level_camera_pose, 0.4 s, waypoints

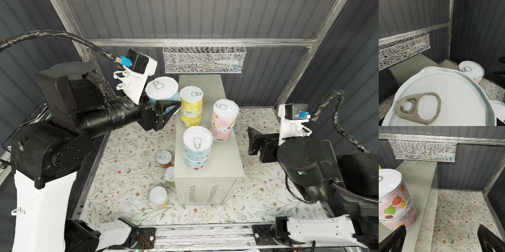R 214 341 265, -7 28 96, 100 -2 8, 90. L -58 254 300, 71 22 66, 68 0 -73, 74. Camera 794, 0 77 63, 100 1 0
R553585316493528596600498508090 L486563325571522566568500427074

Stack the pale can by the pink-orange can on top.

R554585316493528596600498508091 L498561313576527560562500421032
